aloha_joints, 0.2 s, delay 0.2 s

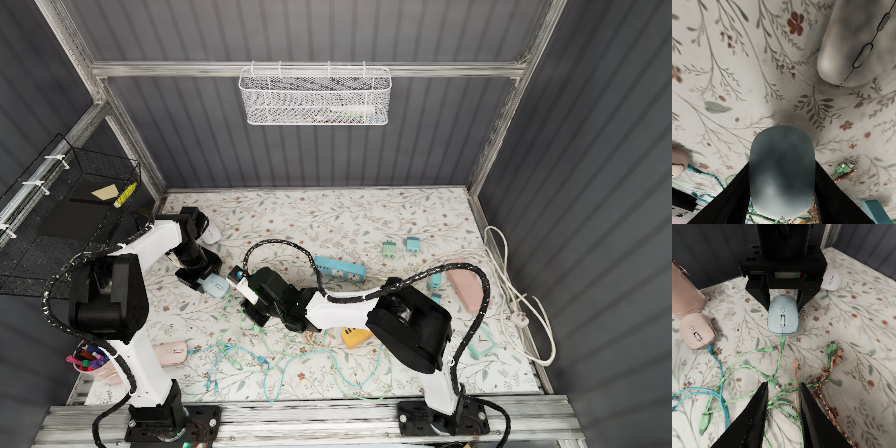R joints 60 112 69 7 2 0, 262 159 105, 41 69 -60, 86 -50 0, 33. L joints 0 109 78 -61 3 -59, 341 293 58, -4 -5 -100, 85 -52 -1, 58. Camera -124 -63 885, 63 -1 -78, -2 -100 0
[-0.005, 1.909, 1.370, -1.061, 0.056, -1.034, 0.60, 1.055, 1.948, 1.203, 0.121, 0.031, -0.007, 0.34]

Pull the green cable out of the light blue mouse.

[0.001, 1.908, 1.397, -1.097, 0.088, -1.036, 0.17, 1.055, 2.034, 1.326, 0.099, 0.030, -0.007, 0.29]
